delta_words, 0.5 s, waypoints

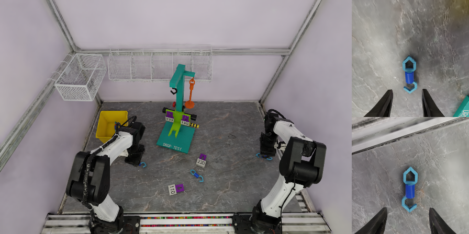R 486 820 432, 20 98 -4, -27 1 -96, 57. L -194 820 377, -4 100 0, 20 0 98, 42. Camera 877, 1 77 63, 100 -1 0

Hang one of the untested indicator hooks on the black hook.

R right 11 down 12 near 5 tipnear 1 cw 1 close 16 L right 0 close 1
